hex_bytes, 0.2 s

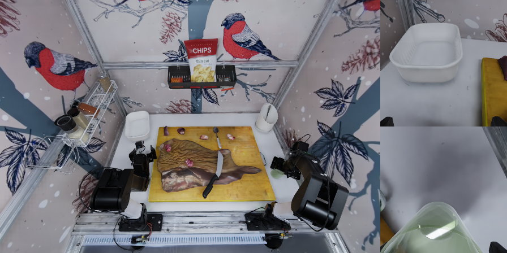R 497 813 363, 12 97 21, 86 0 -50, 84. L -281 770 482, -25 24 94, 97 3 25, 85. Camera 876, -1 76 65, 100 1 0

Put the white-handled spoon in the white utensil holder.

78A7EC6C37F8767819000800800800800800800000
